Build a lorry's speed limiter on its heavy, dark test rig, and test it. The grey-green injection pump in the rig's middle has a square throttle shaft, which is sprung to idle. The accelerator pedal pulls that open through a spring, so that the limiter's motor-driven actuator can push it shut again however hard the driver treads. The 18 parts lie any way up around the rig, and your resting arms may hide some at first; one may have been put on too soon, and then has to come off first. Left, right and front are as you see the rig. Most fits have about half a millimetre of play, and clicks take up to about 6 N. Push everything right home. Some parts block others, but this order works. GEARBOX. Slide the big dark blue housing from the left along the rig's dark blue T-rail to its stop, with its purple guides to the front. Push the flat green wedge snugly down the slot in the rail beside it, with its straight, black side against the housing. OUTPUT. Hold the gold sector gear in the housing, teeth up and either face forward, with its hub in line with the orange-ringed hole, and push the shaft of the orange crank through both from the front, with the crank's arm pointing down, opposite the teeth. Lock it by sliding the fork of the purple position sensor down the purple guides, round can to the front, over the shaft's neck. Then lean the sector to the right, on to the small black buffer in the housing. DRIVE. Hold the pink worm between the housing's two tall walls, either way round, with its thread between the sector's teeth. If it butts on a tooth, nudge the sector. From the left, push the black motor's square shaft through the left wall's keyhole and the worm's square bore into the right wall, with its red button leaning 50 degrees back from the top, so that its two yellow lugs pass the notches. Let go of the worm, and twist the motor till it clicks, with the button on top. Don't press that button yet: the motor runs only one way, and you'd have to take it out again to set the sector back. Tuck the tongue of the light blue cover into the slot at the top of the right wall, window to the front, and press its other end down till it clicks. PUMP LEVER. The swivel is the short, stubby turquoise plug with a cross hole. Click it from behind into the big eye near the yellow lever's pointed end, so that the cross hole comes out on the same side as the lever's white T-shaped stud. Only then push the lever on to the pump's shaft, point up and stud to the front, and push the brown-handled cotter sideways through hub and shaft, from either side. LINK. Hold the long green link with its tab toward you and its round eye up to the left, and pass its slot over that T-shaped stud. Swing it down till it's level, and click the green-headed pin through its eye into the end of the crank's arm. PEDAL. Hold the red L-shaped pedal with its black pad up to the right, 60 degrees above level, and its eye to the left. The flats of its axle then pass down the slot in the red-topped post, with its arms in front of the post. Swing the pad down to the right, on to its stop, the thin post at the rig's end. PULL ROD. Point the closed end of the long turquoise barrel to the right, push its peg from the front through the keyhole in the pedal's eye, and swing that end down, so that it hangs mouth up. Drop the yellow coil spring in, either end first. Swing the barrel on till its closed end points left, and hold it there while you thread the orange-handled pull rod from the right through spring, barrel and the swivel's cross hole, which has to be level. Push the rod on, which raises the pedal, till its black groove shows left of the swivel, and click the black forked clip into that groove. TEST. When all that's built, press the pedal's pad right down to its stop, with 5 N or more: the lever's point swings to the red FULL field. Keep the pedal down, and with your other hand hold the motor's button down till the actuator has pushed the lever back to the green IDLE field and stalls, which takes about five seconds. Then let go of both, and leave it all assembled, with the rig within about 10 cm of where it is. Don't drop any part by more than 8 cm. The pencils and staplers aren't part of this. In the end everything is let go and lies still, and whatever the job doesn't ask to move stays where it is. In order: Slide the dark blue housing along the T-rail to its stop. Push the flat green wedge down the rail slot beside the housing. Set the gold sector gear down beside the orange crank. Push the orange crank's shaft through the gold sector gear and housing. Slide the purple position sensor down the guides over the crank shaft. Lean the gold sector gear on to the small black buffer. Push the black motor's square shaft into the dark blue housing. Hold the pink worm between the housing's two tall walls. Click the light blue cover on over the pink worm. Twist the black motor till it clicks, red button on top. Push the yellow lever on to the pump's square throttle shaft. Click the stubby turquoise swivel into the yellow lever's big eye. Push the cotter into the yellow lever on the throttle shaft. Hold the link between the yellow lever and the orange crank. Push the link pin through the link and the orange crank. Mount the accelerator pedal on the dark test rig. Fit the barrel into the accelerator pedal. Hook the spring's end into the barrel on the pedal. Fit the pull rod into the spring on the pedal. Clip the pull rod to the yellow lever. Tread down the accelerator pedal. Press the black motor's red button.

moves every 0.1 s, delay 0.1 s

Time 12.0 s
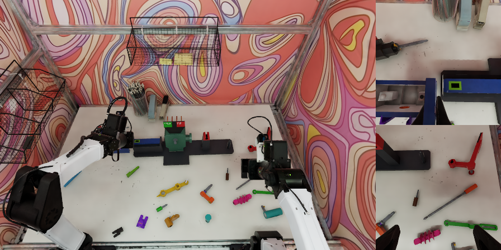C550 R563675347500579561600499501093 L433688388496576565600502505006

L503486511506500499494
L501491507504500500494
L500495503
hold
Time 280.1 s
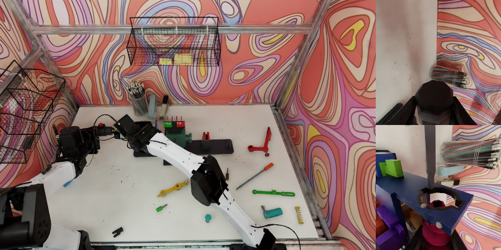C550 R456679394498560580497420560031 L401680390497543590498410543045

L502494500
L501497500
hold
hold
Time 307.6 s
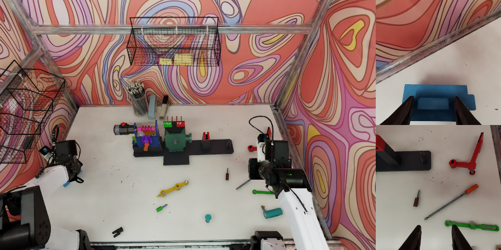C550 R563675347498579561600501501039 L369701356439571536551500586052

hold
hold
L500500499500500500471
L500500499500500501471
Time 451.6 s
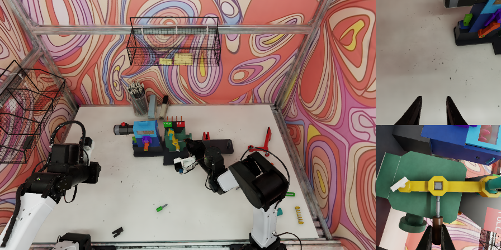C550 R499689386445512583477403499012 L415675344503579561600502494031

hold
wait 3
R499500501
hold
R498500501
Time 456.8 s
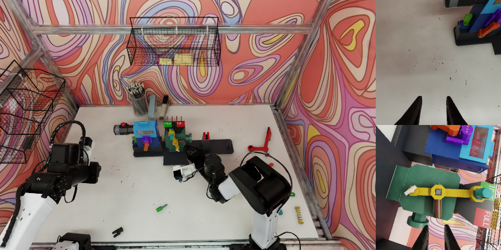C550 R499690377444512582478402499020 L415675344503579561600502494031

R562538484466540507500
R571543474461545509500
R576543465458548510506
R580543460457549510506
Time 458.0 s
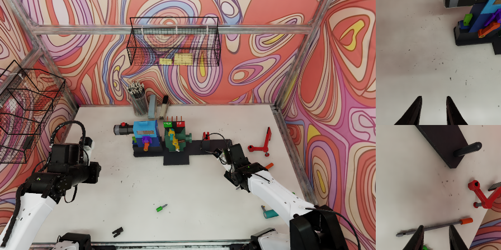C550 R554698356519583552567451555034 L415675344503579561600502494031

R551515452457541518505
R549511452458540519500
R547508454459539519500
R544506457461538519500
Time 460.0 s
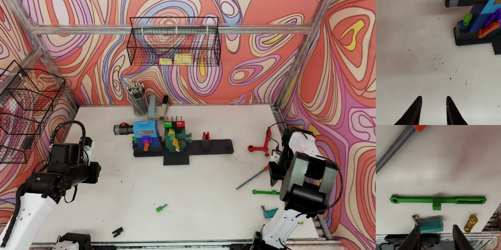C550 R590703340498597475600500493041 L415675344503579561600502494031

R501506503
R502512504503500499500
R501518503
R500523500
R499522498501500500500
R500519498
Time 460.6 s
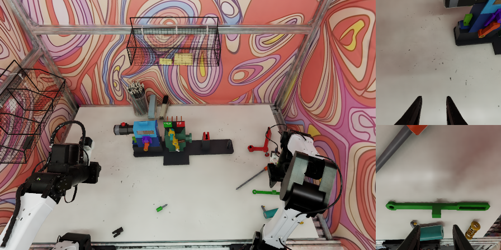C550 R590707341499597476600500493041 L415675344503579561600502494031

R500517498
R500516497
R500515497500499500500
R500514497
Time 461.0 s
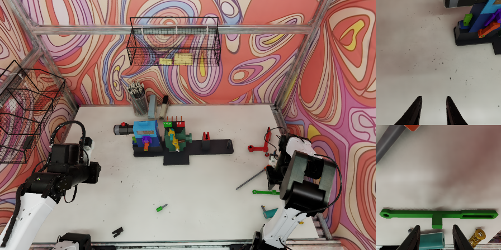C550 R590711340498597476600500493041 L415675344503579561600502494031

R499513496499499501488
R499512494499499501488
R499509495499499501494
R499507496
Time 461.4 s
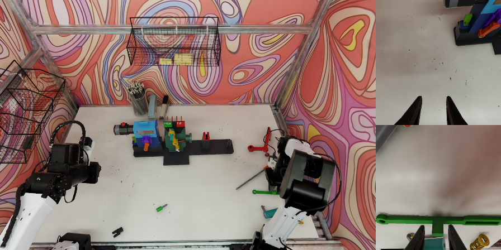C550 R589714339498597475600500493030 L415675344503579561600502494031

R500505497
R500505497
R500505497
R500505497
R500504497
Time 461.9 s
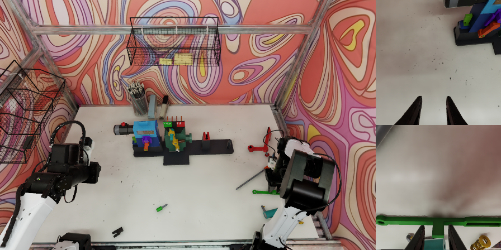C550 R589714339498597475600500493030 L415675344503579561600502494031

R500503498
hold
hold
hold
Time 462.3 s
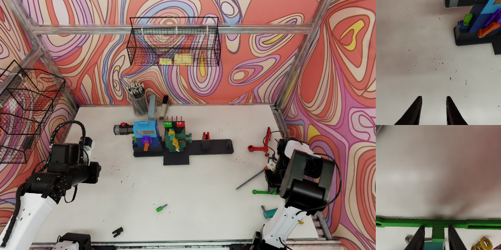C550 R589715338498597475600501494030 L415675344503579561600502494031

hold
R500500499500501500475
R500500499500501500475
R500500500500501500490
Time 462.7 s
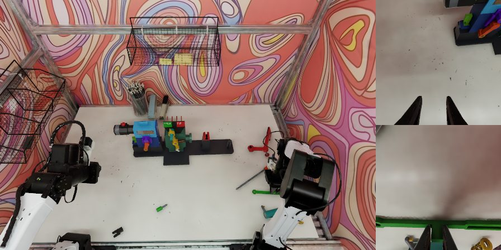C550 R589715338498597475600501494014 L415675344503579561600502494031

R500500500500501500493
R500500500500501500493
R500500500500501500493
R499499498 L501499501501500500500
R498499495498501501490 L502498502502501499500
R495488495498501502490 L519504504502508499500
R492477494497502503490 L535509505502516499500
R482465503504505505490 L555521501500525500500
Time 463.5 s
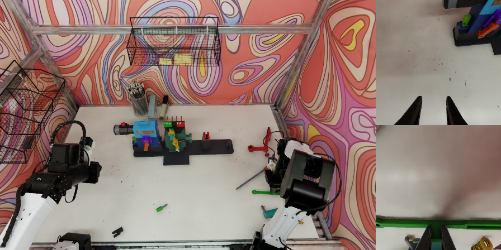C550 R589715337497596473600501494013 L417675344505578562600501490031

R475454517513507505490 L565529497499529500500
R459449532525510506490 L570533488498532501510
R444447543533512508490 L570534481498533501510
R432449546538514510490 L567533473499533501505
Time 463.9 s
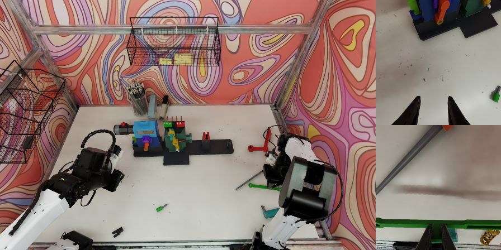C550 R584707340492598482599506489013 L435684342520581555593502463035

R428453546540516512490 L564533467499533501500
R428454545541517513490 L557533459499532501500
R430451549542518514490 L552533455498531501500
R432446552545520515490 L537531457497526502500
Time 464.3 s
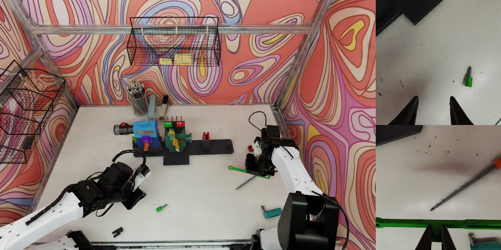C550 R562694350484597518597519486013 L456696331536584541573502432040

R434440553547521516490 L525528462497521503500
R435435552549522517490 L512517477498512501500
R437429552551523519490 L506508489499507500500
R438424549551523521490 L503503497
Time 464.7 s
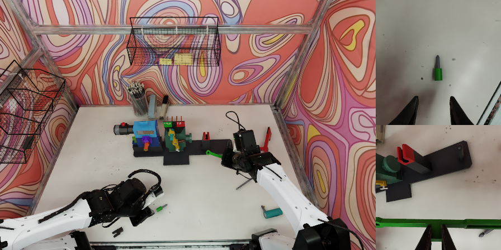C550 R535683361477578558592537488013 L465706317541587527553501415040

R440420546551523523490 L503502498
R441423542548521524490 L502502498
R443430536545520523490 L501503498
R450450528534514518490 L500502498
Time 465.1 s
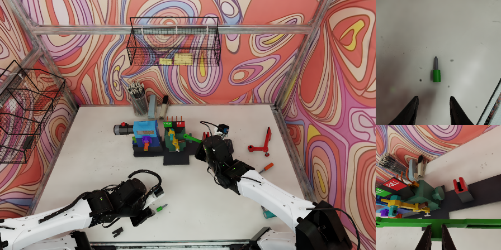C550 R512671370476547585586551496013 L466705317542587527552501415040

R455464520525509514490 L500502498
R475465515518507512490 L499502499
R487459511515506512490
R495454508514505512490
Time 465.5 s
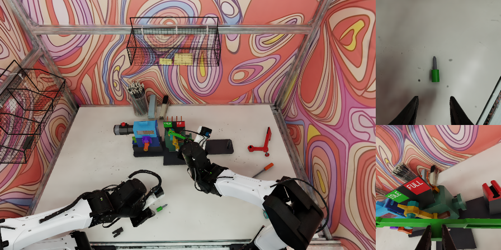C550 R499673375478533592584554500013 L466706317543587526551501414040

R496456506512504511490
R496461505511503510490
R496464504510503509490
R496468503508502508490
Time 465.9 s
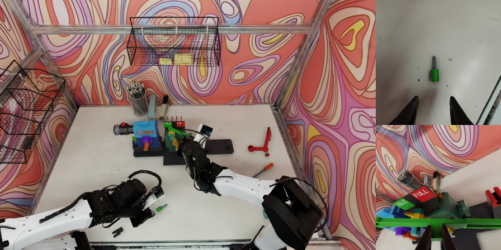C550 R499670376480529594583556501013 L466706317543587526551501414040

R497478500506501506490
R500487500503501504490
R501494499
R501498499
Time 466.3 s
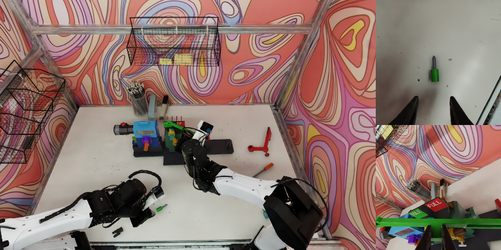C550 R498662377480520596579561503013 L466706317543587526551501414040

hold
hold
hold
R499502499
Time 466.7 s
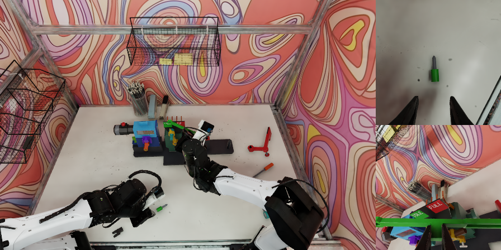C550 R498662377480520596578562503013 L466706317543587526551501414040

R499502499
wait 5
L504502505502496499500
L509504509503493497500
L511509510503491498500
L513511509503491498500
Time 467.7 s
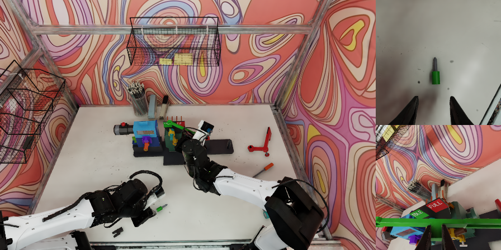C550 R498662377480520596578562503013 L467708318542587527553500415040

L512510507502493498500
L509509506502495498500
L507506506502496498500
L506505505502498499500
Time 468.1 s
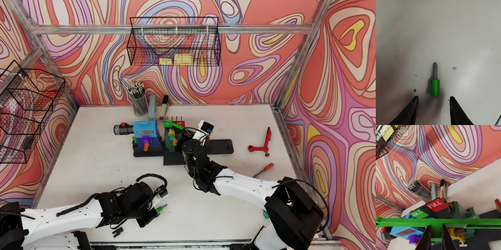C550 R498662377480520596578562503013 L469712319541587529557500418040

L506505505
L505505505
L505505504
L505505504
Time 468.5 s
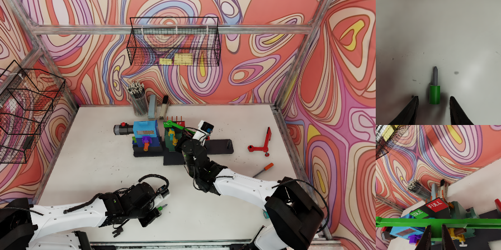C550 R498662377480520596578562503013 L471715320541587529558500418040

L503505503501499500488
L502505502500499501488
L501503501500499501494
hold
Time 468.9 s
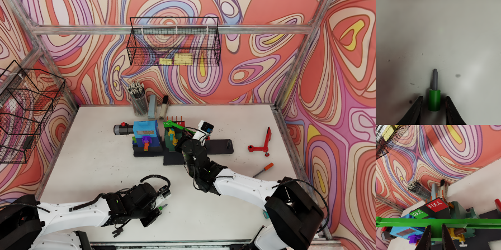C550 R498662377480520596578562503013 L471717320540587529558500418029

L501499502
L501499502
L501499502
L501499502
L501499501
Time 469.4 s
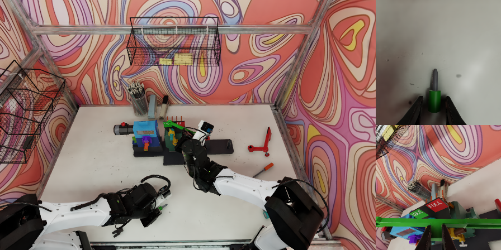C550 R498662377480520596578562503013 L471717320540587529558500418029

hold
hold
hold
L501499500501500500471
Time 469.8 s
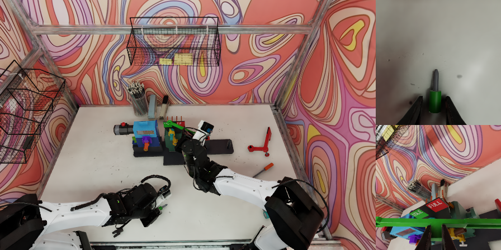C550 R498662377480520596578562503013 L471717320540587529558501419029

L501499500500500500471
L501499501500500500487
L500499501500500499487
L500499501500500499487
L498501499499500501490
L496502496498500502490
L495493494497500501490
L495483493495500501490
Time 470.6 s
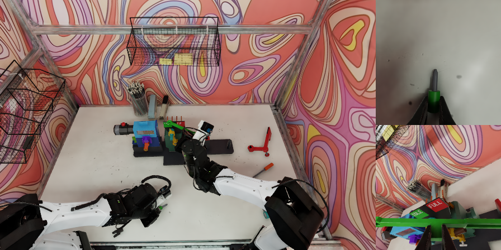C550 R498662377480520596578562503013 L471717320539587529558501419013

R501498500 L501468500493498491490
R502497501501501501490 L508458508491495480490
R494503494502503502490 L504460521486489467490
R487509487503504504490 L501464529483485458490
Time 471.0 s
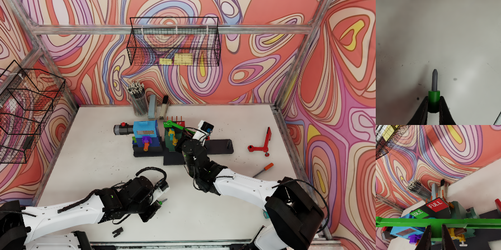C550 R498662377480520596578562503013 L472708323547583529562491422013

R476522478503504505490 L495470536482482453490
R473538474501504504490 L493475537482482450490
R471552481499503502490 L490477537483482451490
R471554489500503502490 L489478538484482452490
